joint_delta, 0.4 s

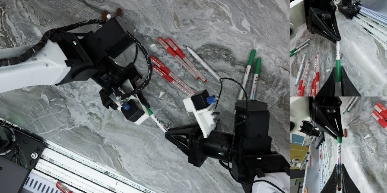R joints 27 88 32 -9 -55 -6, 179 -61 71, -15 85 -51, 64 -31 -70, 9. L joints -31 98 48 -18 49 80, 213 25 70, -19 -77 -61, -88 41 -24, 11. Camera 145 -10 746, 13 6 -99, 41 -91 0

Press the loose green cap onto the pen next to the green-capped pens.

R501493500501497509491 L501493494504501507489
